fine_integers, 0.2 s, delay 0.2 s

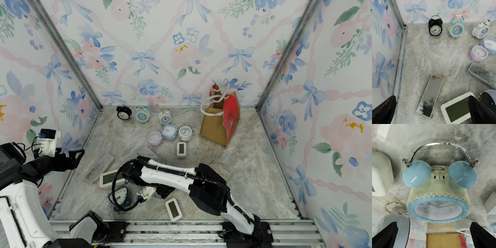R 187 42 73, 22 -31 -93, 77 64 -3, 91. L 243 409 261, 80 -6 -60, -7 -100 0, 91. Camera -46 -48 796, 63 0 -78, 0 -100 0
18701,4173,7322,11720,25359,-2735,9123,24334,40928,26054,27765,-991,13890,9144

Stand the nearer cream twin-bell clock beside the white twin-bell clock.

18875,4609,4895,11792,25354,-2561,9180,24343,40937,26109,27781,-989,13893,9175
